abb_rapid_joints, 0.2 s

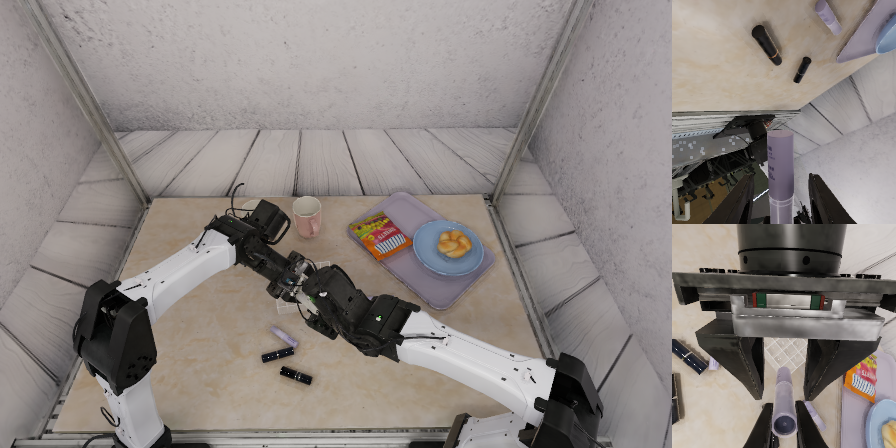R joints 57 77 64 -33 20 -16, 256 -24 216, 65 36 -67, 73 -53 43, 16. L joints -31 107 91 -56 50 -82, 281 -12 188, -22 -75 -62, 72 -55 41, 38. Camera -129 -57 884, 66 0 -75, 0 -100 0
T_ROB_R: MoveAbsJ [56.9,77.0,64.3,-32.5,20.3,-16.2], vmax, fine, tool0;
T_ROB_R: g_MoveTo 15.9;
T_ROB_L: MoveAbsJ [-31.1,107.1,91.4,-56.5,49.7,-81.6], vmax, fine, tool0;
T_ROB_L: g_MoveTo 37.8;

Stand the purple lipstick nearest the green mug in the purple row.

T_ROB_R: g_MoveTo 6.0;
T_ROB_L: MoveAbsJ [-28.2,107.5,95.3,-64.5,50.5,-75.5], vmax, fine, tool0;
T_ROB_L: g_MoveTo 38.3;
